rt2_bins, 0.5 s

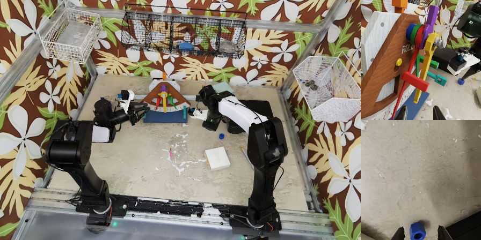R 379 -124 77, 20 -4 -98, 92 -33 20, 36. L 385 178 174, 55 -84 -4, -82 -54 20, 29. Camera -158 2 876, 57 2 -82, 8 -100 3

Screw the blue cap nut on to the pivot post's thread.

0 127 113 121 110 149 140 156 128 128 128 128 128 128 176
